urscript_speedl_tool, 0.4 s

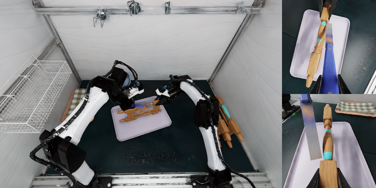R 103 669 486, -85 46 -26, -29 0 96, 26. L -48 554 387, 43 88 21, 51 -4 -86, 26. Camera 795, 0 77 64, 100 0 0

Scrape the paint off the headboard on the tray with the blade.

speedl(in_tool([0.001, 0.000, -0.001, 0.00, 0.00, 0.00]), a=5) # right
rq_move(203) # right
speedl(in_tool([-0.059, -0.047, -0.029, -0.16, 0.03, 0.29]), a=5) # left
rq_move(199) # left
